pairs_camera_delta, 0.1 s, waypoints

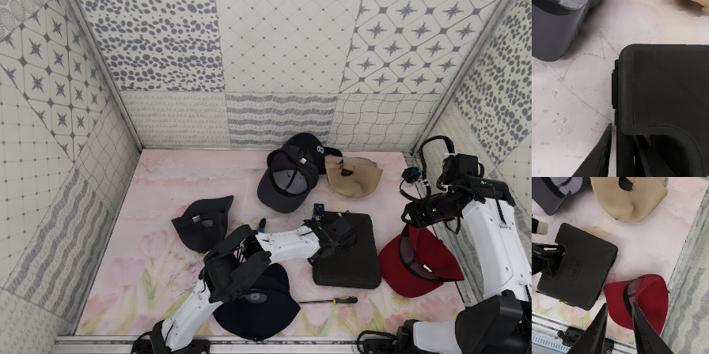R 394 106 780, -14 31 94, 94 -26 23, 33. L 160 205 942, 6 10 99, 100 6 -7, 28. Camera 884, 1 -63 -78

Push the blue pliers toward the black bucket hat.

R: position x=+0 y=+0 z=+0 rotation rx=-0.1 ry=-0.3 rz=-0.4 grip=-1 | L: position x=-9 y=+3 z=+11 rotation rx=+0.5 ry=-2.8 rz=+1.1 grip=-2
